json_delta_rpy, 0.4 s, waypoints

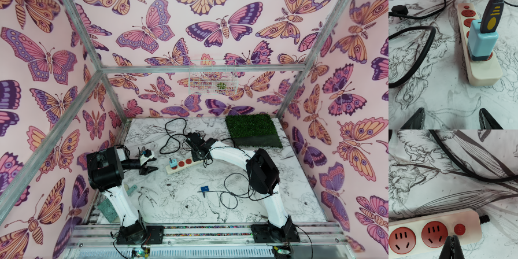R 381 27 66, 45 7 -89, 20 -98 3, 0. L 343 285 37, 27 -82 -50, -95 -31 -1, 57. Camera -121 60 871, 66 0 -75, -1 -100 0

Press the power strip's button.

{"right": {"position": {"x": 5.0, "y": -4.5, "z": 4.5}, "rotation": {"roll": 2.2, "pitch": -2.1, "yaw": 0.3}}, "left": {"grip": 0.63}}
